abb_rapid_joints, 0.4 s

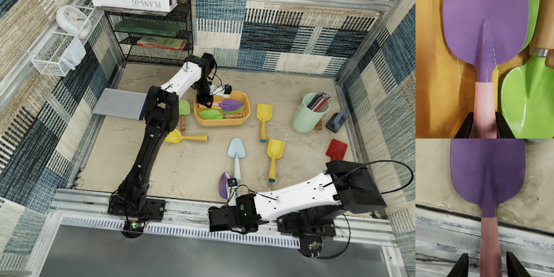R joints 101 92 51 -47 19 86, 8 -41 28, 30 8 -95, 25 -97 0, 41. L joints -21 147 139 -72 12 64, 485 83 35, 5 -26 -97, -100 -8 -3, 22. Camera -182 46 845, 51 3 -86, 9 -100 2
T_ROB_R: MoveAbsJ [100.8,92.0,50.5,-47.4,18.9,85.9], vmax, fine, tool0;
T_ROB_R: g_MoveTo 40.8;
T_ROB_L: MoveAbsJ [-20.6,147.3,138.8,-72.2,12.4,64.1], vmax, fine, tool0;
T_ROB_L: g_MoveTo 22.1;

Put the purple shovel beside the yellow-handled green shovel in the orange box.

T_ROB_R: MoveAbsJ [100.4,92.5,49.7,-46.5,18.7,85.6], vmax, fine, tool0;
T_ROB_R: g_MoveTo 41.8;
T_ROB_L: MoveAbsJ [-21.2,146.5,138.3,-71.8,11.3,63.1], vmax, fine, tool0;
T_ROB_L: g_MoveTo 0.0;
